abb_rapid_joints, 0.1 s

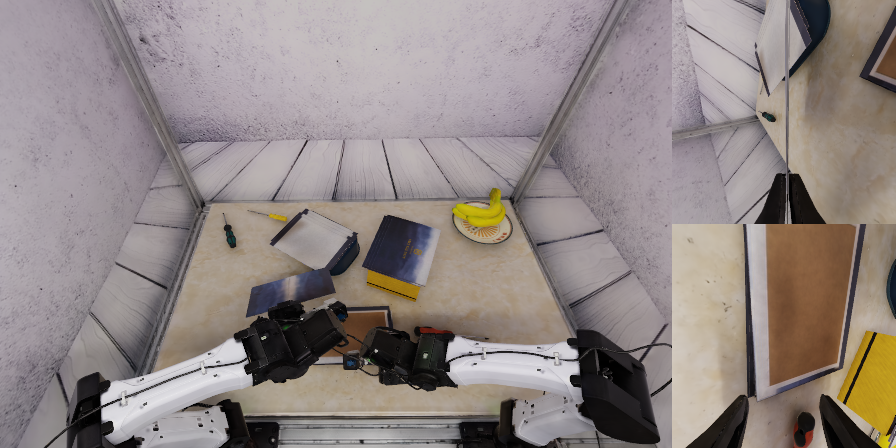R joints 69 82 47 -34 22 -30, 172 -44 73, 48 17 -86, 87 3 49, 54. L joints -63 62 51 -56 -54 22, 223 172 208, 84 16 -53, -49 -21 -85, 1. Camera -130 58 880, 66 1 -75, 0 -100 -2
T_ROB_R: MoveAbsJ [68.9,81.9,47.1,-34.3,22.3,-30.2], vmax, fine, tool0;
T_ROB_R: g_MoveTo 53.6;
T_ROB_L: MoveAbsJ [-62.5,62.0,51.4,-56.1,-54.3,21.9], vmax, fine, tool0;
T_ROB_L: g_MoveTo 1.5;

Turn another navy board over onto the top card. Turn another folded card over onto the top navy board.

T_ROB_R: MoveAbsJ [46.2,74.6,45.2,-40.3,-7.7,-52.9], vmax, fine, tool0;
T_ROB_R: g_MoveTo 55.7;
T_ROB_L: MoveAbsJ [-79.5,71.3,49.1,-59.6,-57.4,6.1], vmax, fine, tool0;
T_ROB_L: g_MoveTo 0.0;
